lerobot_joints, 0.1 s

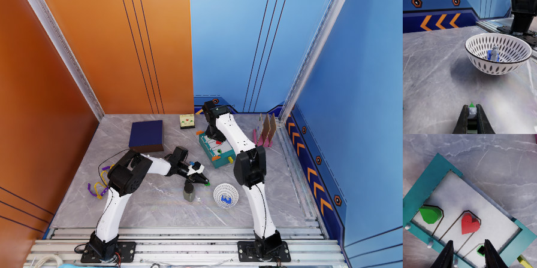R joints 23 135 134 -77 13 45, 479 -147 130, 29 -14 -95, -40 -91 1, 36. L joints -34 133 74 9 71 49, 293 -81 29, -35 -90 -26, -93 36 -1, 9. Camera -134 -58 879, 65 0 -76, 0 -100 0
{"right_j1.pos": 23.1, "right_j2.pos": 135.2, "right_j3.pos": 134.5, "right_j4.pos": -77.2, "right_j5.pos": 13.3, "right_j6.pos": 44.7, "right_grip.pos": 39, "left_j1.pos": -34.0, "left_j2.pos": 132.5, "left_j3.pos": 73.7, "left_j4.pos": 9.2, "left_j5.pos": 70.9, "left_j6.pos": 48.6, "left_grip.pos": 10}

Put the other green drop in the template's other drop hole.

{"right_j1.pos": 23.1, "right_j2.pos": 135.4, "right_j3.pos": 134.6, "right_j4.pos": -77.3, "right_j5.pos": 14.3, "right_j6.pos": 44.8, "right_grip.pos": 39, "left_j1.pos": -34.0, "left_j2.pos": 132.5, "left_j3.pos": 73.7, "left_j4.pos": 9.2, "left_j5.pos": 70.9, "left_j6.pos": 48.6, "left_grip.pos": 0}
